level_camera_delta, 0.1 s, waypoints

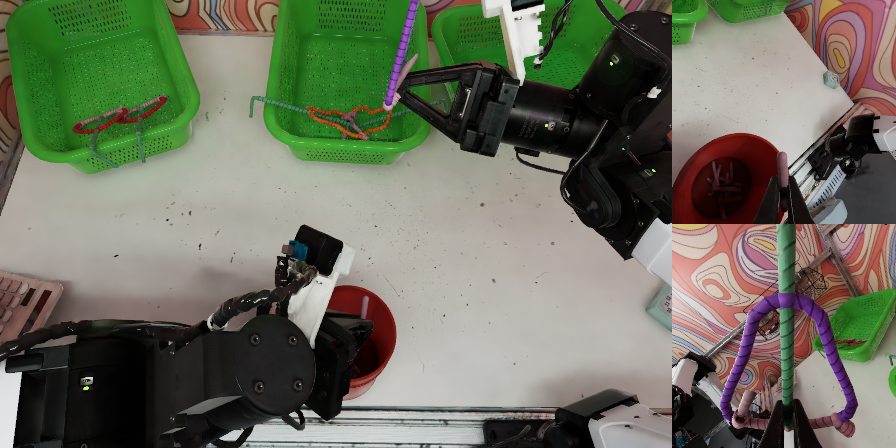R 75 332 311, -96 1 27, 22 60 77, 7. L 36 463 121, 71 55 45, 70 -45 -55, 5. Camera 690, 3 89 45, 100 -3 0

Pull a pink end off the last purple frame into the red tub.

R496510500521500496497 L490511501507497506496
